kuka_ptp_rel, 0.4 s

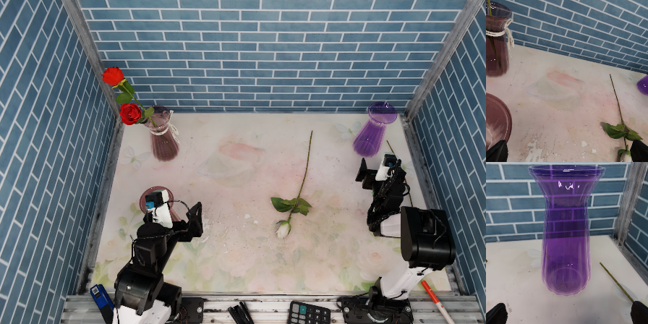R joints -6 98 28 62 3 -1, 432 -360 136, 98 -15 -13, -15 -99 2, 93. L joints -17 19 41 -38 -1 -22, 202 248 280, 92 -26 -29, -15 -92 35, 93. Camera -224 94 1158, 54 0 -84, 0 -100 0

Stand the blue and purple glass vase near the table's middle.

R: PTP_REL {A1 -0.08, A2 2.55, A3 2.81, A4 1.33, A5 0.08, A6 -0.05}
L: PTP_REL {A1 7.88, A2 -2.70, A3 -0.37, A4 -7.97, A5 0.23, A6 7.51}
